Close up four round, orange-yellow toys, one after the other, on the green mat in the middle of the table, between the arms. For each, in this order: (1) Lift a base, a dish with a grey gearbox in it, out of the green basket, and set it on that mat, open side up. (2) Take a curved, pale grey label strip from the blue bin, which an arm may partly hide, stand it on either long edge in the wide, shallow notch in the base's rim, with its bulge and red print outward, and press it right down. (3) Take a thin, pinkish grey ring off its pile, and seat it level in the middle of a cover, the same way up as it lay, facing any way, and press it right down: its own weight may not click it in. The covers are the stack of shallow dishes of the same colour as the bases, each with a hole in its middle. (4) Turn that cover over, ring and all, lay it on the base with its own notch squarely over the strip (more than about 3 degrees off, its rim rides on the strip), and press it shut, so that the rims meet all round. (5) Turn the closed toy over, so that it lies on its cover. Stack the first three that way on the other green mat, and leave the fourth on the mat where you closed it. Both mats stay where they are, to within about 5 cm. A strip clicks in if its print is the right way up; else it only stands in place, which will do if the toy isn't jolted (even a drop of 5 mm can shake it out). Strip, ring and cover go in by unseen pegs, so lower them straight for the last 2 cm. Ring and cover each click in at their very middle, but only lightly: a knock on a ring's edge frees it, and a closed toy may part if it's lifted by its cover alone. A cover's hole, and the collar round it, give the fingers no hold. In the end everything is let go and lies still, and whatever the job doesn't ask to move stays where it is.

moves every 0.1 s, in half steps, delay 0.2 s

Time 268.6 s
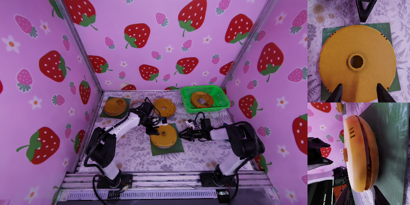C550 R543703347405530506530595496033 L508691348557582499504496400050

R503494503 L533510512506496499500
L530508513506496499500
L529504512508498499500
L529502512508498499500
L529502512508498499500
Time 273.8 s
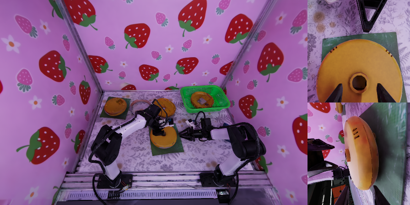C550 R544702347405532507531595496033 L518694349557582503506500400050

R521484498 L467498495478482490508
R528474499502502495487 L453496487470474485500
R529468496503500492487 L442498481464470483500
R527468491502502480492 L443498474462470482500
R526474489499504468500 L447498473461470480500
R528480488498506455500 L449498472460470478500
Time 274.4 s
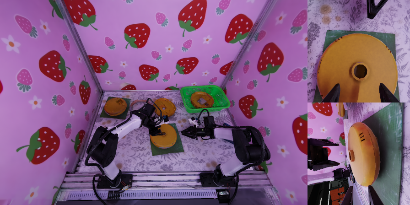C550 R548698349406533510533595498021 L512693350561579503517491402057

R530486489498508449500 L449498472459468476500
R536494487493506444500 L453500472458468474500
R536496482492506440500 L458502473460468474500
R540494481491504439500 L464506476460470474500
R543490479491502439500 L468506481460470474500
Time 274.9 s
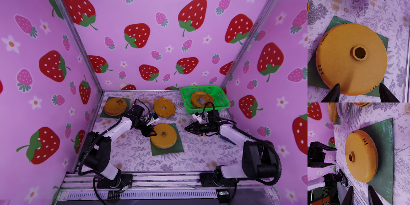C550 R553688351417553518554584503021 L500691347571571501537465414057

R551484478491504439500 L472508486461470471500
R556482478491504439500 L475510487461470471500
R559478475490502437500 L480514489461472469500
R561474476490502437500 L484514494461472469500
R564470477490502437500 L486520497459474470500
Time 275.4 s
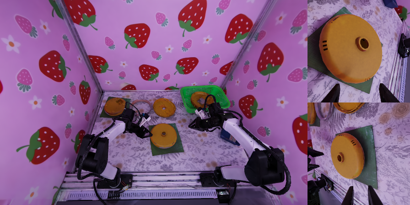C550 R559681351439576521578562502021 L493693345579561502547441434057

R566472476490502437500 L488526498457474471500
R552490475488500451500 L495524498466482477500
R540510476485500465500 L497530497464484476500
R527524477483500477500 L496530502462484473500
R518522481487500484500 L494540502455480471500
